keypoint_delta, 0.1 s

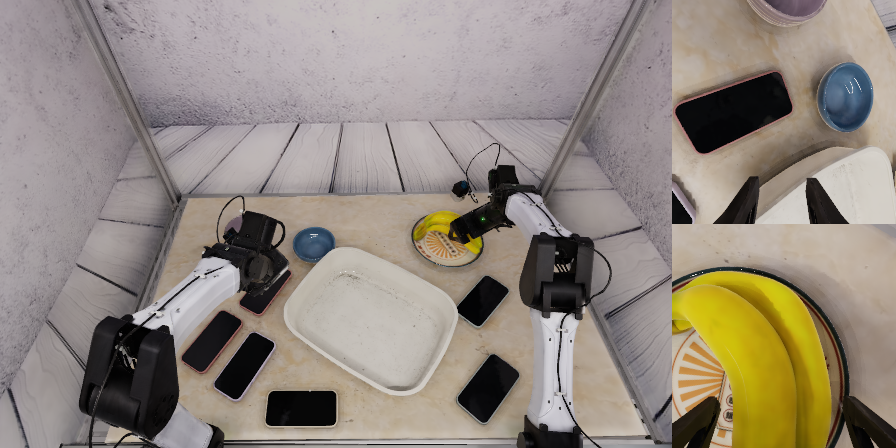R 336 835 714, -27 88 39, 85 2 53, 87. L -167 751 522, 7 85 52, 72 -41 56, 33. Camera 885, -2 75 66, 100 2 0

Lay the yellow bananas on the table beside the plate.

R501504502498500502506497505 L500500500496502498503498503
